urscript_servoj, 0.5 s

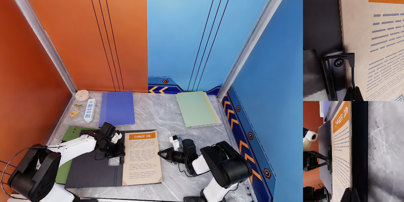R joints 17 99 13 49 -47 52, 242 -105 27, 32 85 -41, 1 -44 -90, 2. L joints -24 95 48 -30 28 -29, 244 106 28, 0 -52 -85, 3 -85 52, 4. Camera -56 -40 835, 65 -2 -76, -2 -100 1
servoj([0.2888, 1.7302, 0.2268, 0.8538, -0.8175, 0.9088]) # right
rq_move(249) # right
servoj([-0.4161, 1.6595, 0.8339, -0.5156, 0.4974, -0.5134]) # left
rq_move(244) # left

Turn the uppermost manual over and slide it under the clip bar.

servoj([0.3585, 1.7614, 0.2367, 0.9341, -0.7352, 0.9802]) # right
rq_move(254) # right
servoj([-0.4161, 1.6595, 0.8339, -0.5152, 0.4978, -0.5123]) # left
rq_move(255) # left
